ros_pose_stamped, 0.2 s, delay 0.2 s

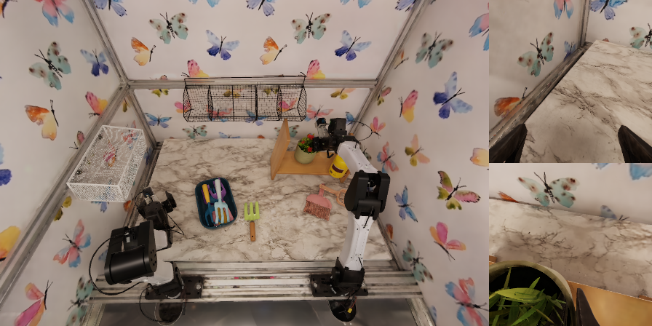R 587 -315 163, 67 13 -73, 19 -98 -1, 10. L 325 425 101, 85 43 -30, 45 -89 2, 93. Camera -110 51 902, 62 -1 -79, -1 -100 0
right_pose: {position: {x: 0.5871, y: -0.3147, z: 0.1628}, orientation: {x: -0.925, y: -0.086, z: -0.368, w: 0.037}}
right_gripper: {position: 0.0102}
left_pose: {position: {x: 0.3254, y: 0.4255, z: 0.1011}, orientation: {x: -0.783, y: -0.193, z: -0.577, w: 0.132}}
left_gripper: {position: 0.0932}

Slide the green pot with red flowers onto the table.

right_pose: {position: {x: 0.5604, y: -0.3141, z: 0.1982}, orientation: {x: -0.925, y: -0.086, z: -0.369, w: 0.037}}
right_gripper: {position: 0.0000}
left_pose: {position: {x: 0.3254, y: 0.4255, z: 0.1011}, orientation: {x: -0.782, y: -0.194, z: -0.577, w: 0.131}}
